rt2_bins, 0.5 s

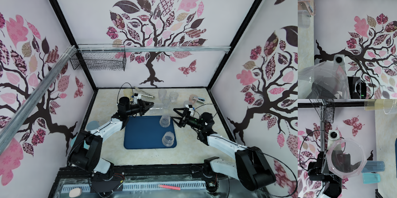R 286 -110 230, 49 87 0, -1 1 -100, 90. L 338 33 267, 34 -94 -6, 2 -6 100, 8. Camera -132 69 878, 64 -2 -76, -3 -100 1

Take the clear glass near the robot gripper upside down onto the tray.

0 149 165 129 128 128 124 1 128 128 128 128 127 128 255
